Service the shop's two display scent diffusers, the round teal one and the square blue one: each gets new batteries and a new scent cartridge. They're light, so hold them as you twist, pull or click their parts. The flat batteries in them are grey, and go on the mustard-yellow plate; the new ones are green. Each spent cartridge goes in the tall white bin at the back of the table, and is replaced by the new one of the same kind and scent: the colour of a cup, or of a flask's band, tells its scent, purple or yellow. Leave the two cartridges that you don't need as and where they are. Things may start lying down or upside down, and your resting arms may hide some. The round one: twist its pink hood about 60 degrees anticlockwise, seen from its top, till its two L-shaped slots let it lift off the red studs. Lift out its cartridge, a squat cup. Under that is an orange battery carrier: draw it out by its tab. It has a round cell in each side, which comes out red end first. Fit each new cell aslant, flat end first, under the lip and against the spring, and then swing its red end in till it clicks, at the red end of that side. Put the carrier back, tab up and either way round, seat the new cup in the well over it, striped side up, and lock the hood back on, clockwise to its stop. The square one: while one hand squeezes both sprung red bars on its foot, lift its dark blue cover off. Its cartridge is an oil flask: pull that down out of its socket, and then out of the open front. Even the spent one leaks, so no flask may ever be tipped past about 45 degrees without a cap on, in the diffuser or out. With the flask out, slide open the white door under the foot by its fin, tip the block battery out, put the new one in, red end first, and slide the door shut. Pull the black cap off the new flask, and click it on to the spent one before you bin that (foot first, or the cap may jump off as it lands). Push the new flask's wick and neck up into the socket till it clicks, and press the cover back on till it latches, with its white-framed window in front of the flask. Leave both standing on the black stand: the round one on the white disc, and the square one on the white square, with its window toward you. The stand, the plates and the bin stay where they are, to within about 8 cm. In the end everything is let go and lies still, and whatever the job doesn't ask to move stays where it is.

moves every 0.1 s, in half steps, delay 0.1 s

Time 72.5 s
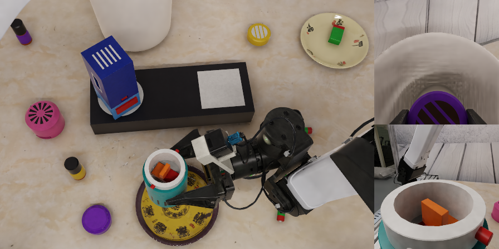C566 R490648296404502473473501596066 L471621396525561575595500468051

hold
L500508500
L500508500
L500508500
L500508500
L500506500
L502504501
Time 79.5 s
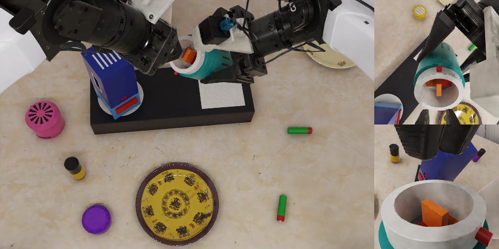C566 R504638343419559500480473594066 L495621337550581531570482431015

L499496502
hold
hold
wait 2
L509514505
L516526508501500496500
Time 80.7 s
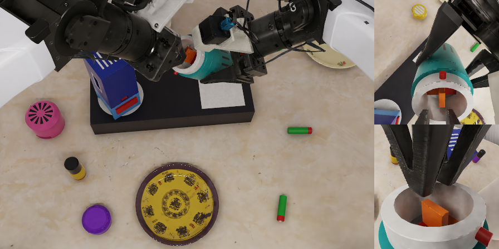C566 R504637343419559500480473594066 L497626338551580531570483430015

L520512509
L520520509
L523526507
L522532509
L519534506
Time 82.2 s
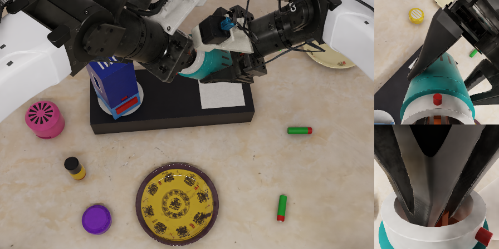C566 R504637343419559500480472594066 L501629340553578532569481430015

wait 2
L498502499499500502495
L498502499499500502495
L500502500499500502494
L500502500499500502495
L501500498500500500495
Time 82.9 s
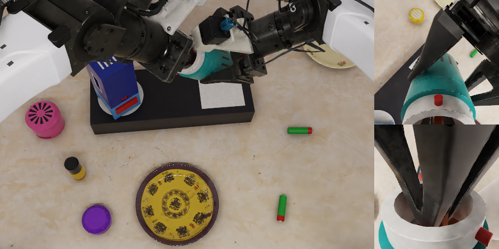C566 R504638343419559500480473594066 L501629340553578532570481431006

L500500500500500500495
L498500499500500500495
hold
L498500499500500500505
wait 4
R499500502502500501508 L488484492500500500508
L476468484
L465452478
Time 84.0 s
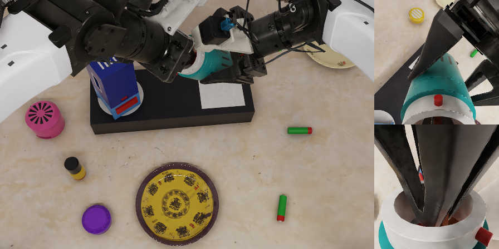C566 R504638343419559500480473594066 L501629340553579532570482431005

L455438470
L449422464
R503500505 L443414462
R505500504 L455430470
R505500504 L461436472
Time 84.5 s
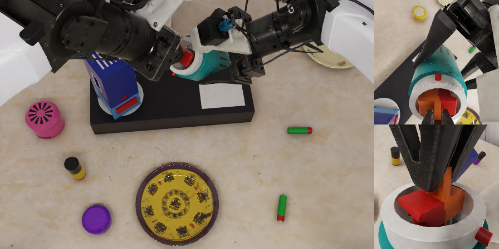C566 R503637343418558499480472594066 L497624337552579532570482431005

R506502502 L464442474
R506502502 L466440474
R506502502 L468444475
R504502499 L470446477
R504500499 L471448478
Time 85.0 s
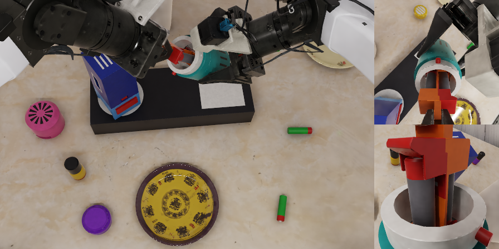C566 R504637343418558500480472594066 L492618335551580531570482431005

L473450481
L475446481
L472446482504502495500
L473444481506502496500
L474446483506502496500
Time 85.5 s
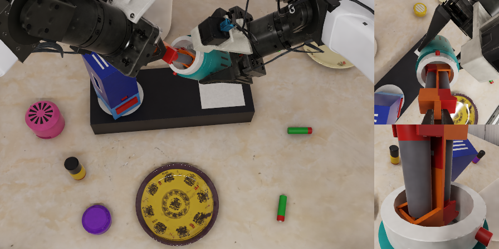C566 R504638343419558500480472594066 L490616333551581530570481431005

L478452484506500496500
L481456487506500496500
L483460488506500496500
L482460490506500496500
L482460490506500496500
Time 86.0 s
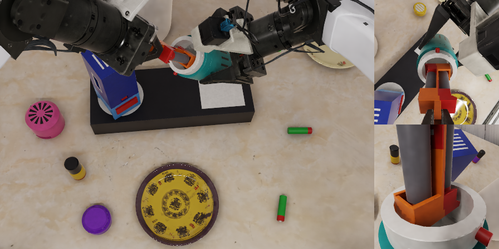C566 R504638343419558500480472594066 L490614332551581529570481431005

L484464491506500496500
L491474495506500496500
L502488501
R496500499 L507500504
R496500499 L508502507
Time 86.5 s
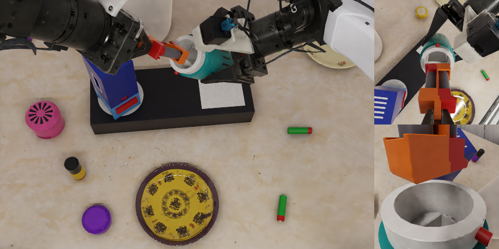C566 R505638344419559501481472594066 L486609330552579532570481431005

R496500499 L508502507
R496500499 L508504507
R496500499 L508502507
R496500499 L506504506
L506504506
L505506504
L503506503
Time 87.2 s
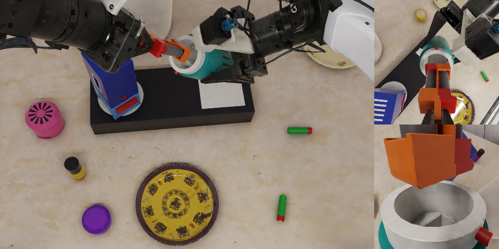C566 R505638344419559501481472594066 L487608331553579532570481431005

L502504501
hold
hold
hold
hold
R500500500499500502490 L495494496500500500490
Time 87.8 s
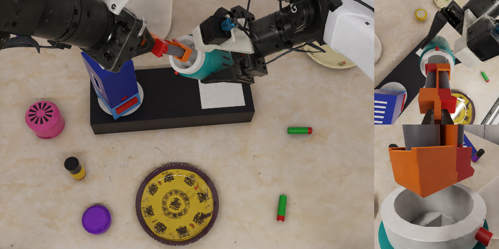C566 R505638344419559501481472594066 L487609331553579532570481431005

L490488492
L488484492500500500495
L485480489499500502495
L481480487499500502495
L479484487
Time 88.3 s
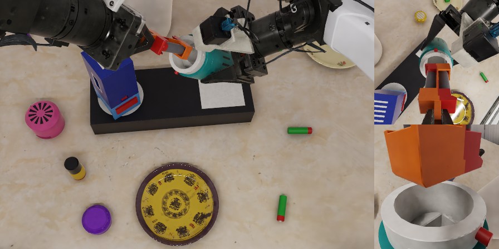C566 R505638344419559501481472594066 L487607331554578533569481430005

L477490486
L481492487
L485492489
L487492489
L489494490
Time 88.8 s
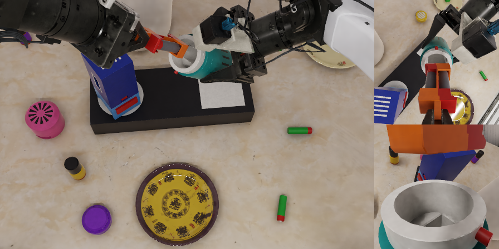C566 R504637344418558501481472594066 L486605330553578532569482430005

L488494492
L490494492
L494494494
L496494494
L497492495
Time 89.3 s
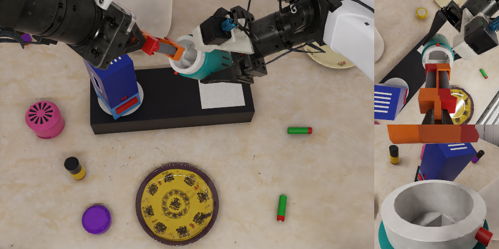C566 R504638344418558501481472594066 L484606330552579531570481431005

L497492495
L499494497
L500496500
hold
hold
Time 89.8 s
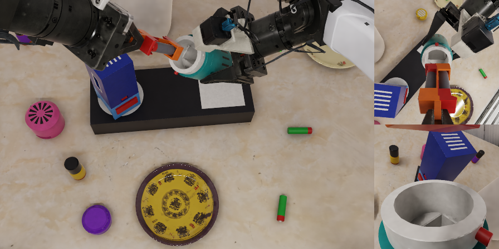C566 R504638344418558500481472594066 L484604329553579532570482431005

hold
R489490507494506513490 L482502479
R480478517487512525490 L464502455
R471466524484516537490 L448504434
R465454529486518544490 L442502426
R463444534486520548490 L464508450
R465436537488522551490 L483518475495502503496
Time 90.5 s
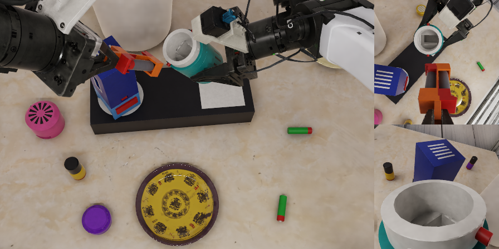C566 R501638345411546502492481598066 L476602319554577534570482431005

R462434540489522551490 L499526497492502504496
R463436543493522553490 L503532503490502505496
R462458544495522553490 L503532503490500505496
R458482543495522553490 L503530503490500505496
R464518539498518544490 L503528505492500506496
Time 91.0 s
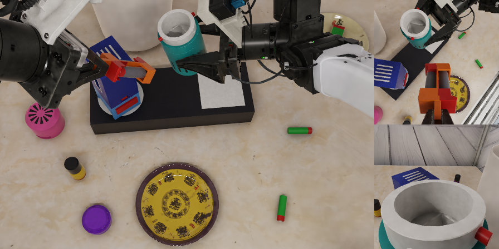C566 R496634350403521512511494599066 L474602317554577534569482430005

R474548536500516532490 L503518503495500503496
R483550532505516523490 L502508501
R490524530511516518490
R491518527512514514490 L500496500
R493518523513514513490 L500494500
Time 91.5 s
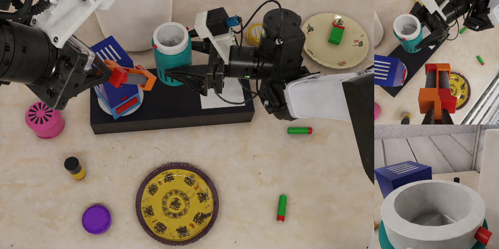C566 R492646353401508514515503599066 L475605317553579531570481431005

R493528521510512509490 L500496500
R496534520506512506490 L500496500
R496530520507512504490 L500496500
R496524520507512504490 L500496500
R496520520507512504490 L500496500
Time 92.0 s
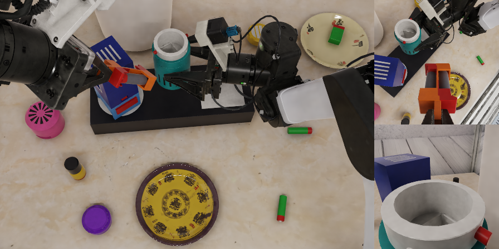C566 R492651353401504515515502599066 L475605317553579531569481431005

R496522518505512504490 L500496500
R496524518505512504490 L500496500
R496524520505514504490 L500496500
R494520517505512504490 L500496500
R496512518505512504490
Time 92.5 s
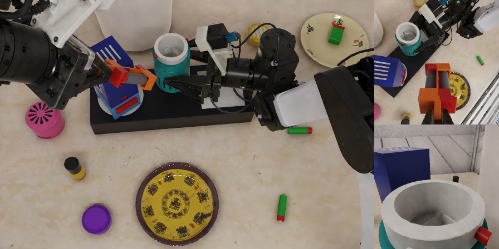C566 R492654353401503515515501599066 L475605317553579531569481431005

R496506518505512504490
R496504518505512504490
R496506518504512501490
R498508518504512501490
R499508516504512501490
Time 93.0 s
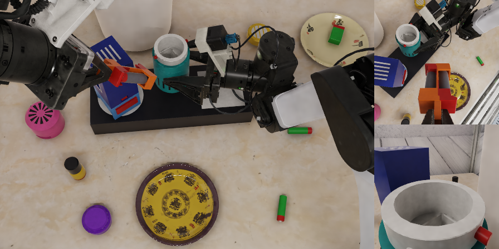C566 R491655353401502516516501599066 L475605317553579532569481430005

R499506515504510501490
R499500510502506501490
R498496506
R499494502
R500494500
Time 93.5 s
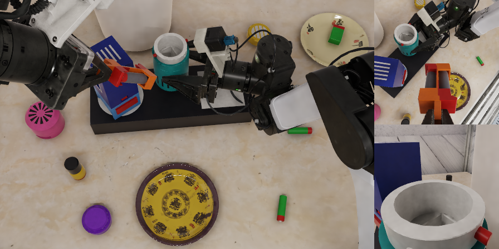C566 R491656355402502521521500598066 L475605317553579532569481430005

R500494500
R500496500
R500496500
R500496500
R498496499
R500496500
R500496500
R500496500
R500504500
R500512500
R500518500
R500522500
R500526500
R500528500
R500528500
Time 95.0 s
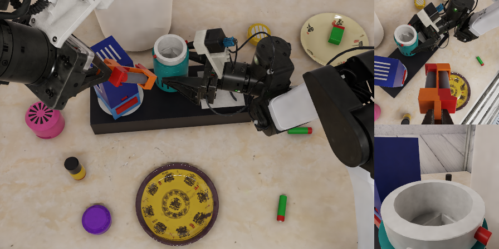C566 R491658356402502521521500598066 L475605317553579532569481430005

R500520500
R501516498
R501510498
R501508498
R501510498
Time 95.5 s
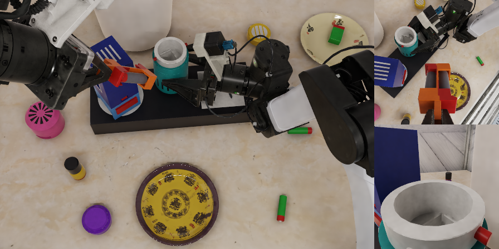C566 R491660356402501521521500598066 L475605317553579532569481430005

R501510498
R501510498
R501508498
hold
hold
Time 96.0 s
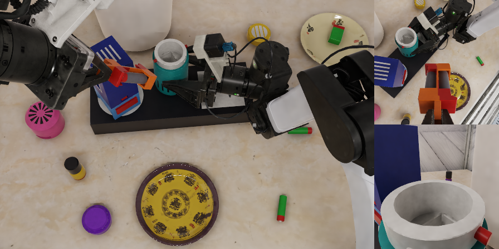C566 R491661356402501521521500598066 L475605317553579532569481430005

hold
hold
hold
R502502501500502500522
R500500500500502500522
R500502500498502499515
